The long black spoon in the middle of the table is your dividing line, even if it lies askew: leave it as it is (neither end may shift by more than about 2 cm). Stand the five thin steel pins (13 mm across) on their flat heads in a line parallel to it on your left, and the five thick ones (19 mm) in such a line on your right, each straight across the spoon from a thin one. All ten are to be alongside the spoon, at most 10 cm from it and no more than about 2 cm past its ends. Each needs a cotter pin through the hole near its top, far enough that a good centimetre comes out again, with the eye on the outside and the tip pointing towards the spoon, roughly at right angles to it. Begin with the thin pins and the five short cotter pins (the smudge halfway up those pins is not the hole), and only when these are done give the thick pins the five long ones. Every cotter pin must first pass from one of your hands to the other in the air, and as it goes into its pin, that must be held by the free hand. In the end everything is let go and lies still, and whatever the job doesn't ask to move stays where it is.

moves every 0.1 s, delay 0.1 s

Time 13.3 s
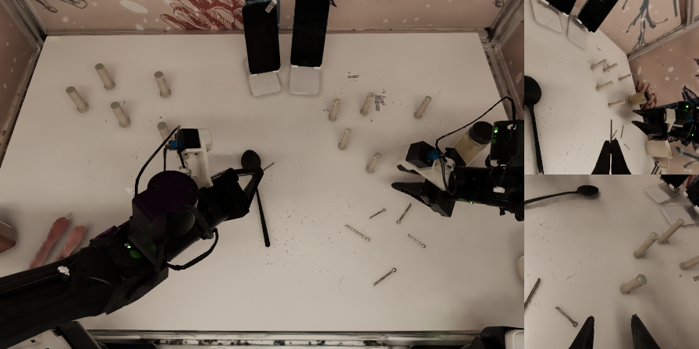C563 R567658325435561545545483588035 L502636318566531568556419482002

R512523506493515519500
R497519508497506513500
R492508508500501509500
R492502505501500507500
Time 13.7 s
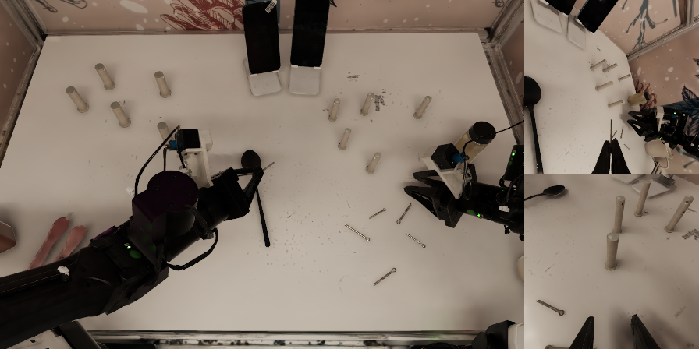C563 R574665326436555553562496578035 L502636318566531568556419482002

R494501500499499506500
R493503497498499505500
R493504495497499505500
R493504495497499505500
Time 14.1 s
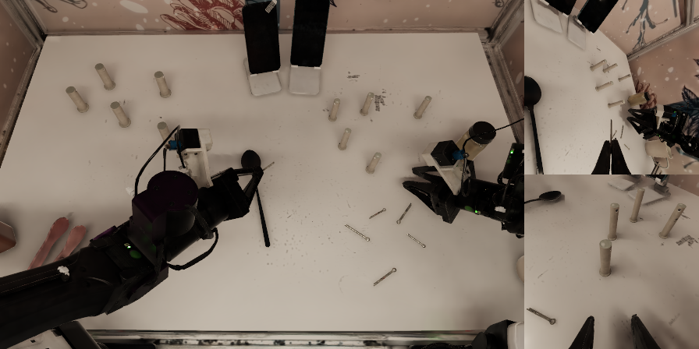C563 R573665328436553556563495578035 L502636318566531568556419482002

R495505494496499504500
R497504496497499503500
R498502497
R499501498
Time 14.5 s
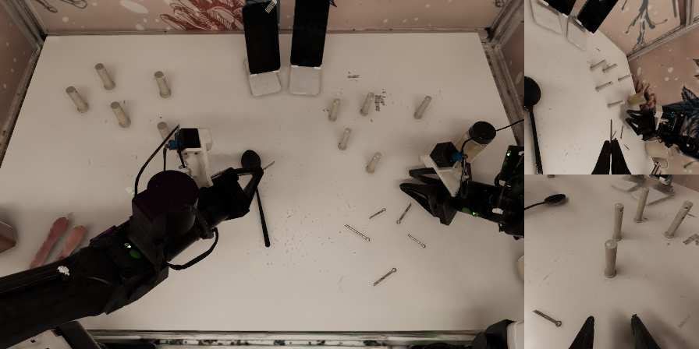C563 R572666328433552554562499578035 L502635318566531568556419482002

hold
hold
hold
R496502512500504499500 L502493495500502499499
R491502525501507499500 L504486489500505499499
